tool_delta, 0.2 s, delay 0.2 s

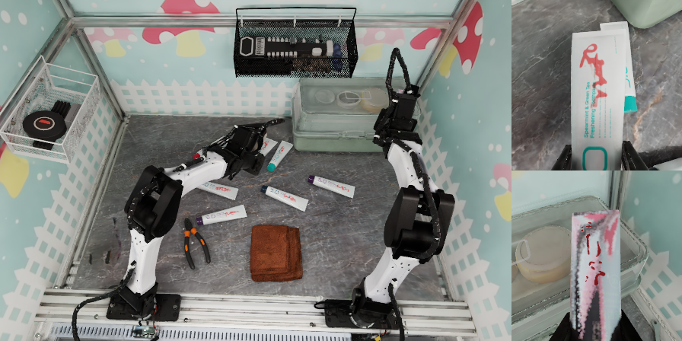R 432 721 682, 39 48 79, 89 2 -45, 32. L -2 874 634, 31 76 56, 86 3 -52, 31. Camera 970, 0 83 56, 100 0 0

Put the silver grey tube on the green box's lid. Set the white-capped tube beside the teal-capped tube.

R543511545526501484488 L504546526508496493489
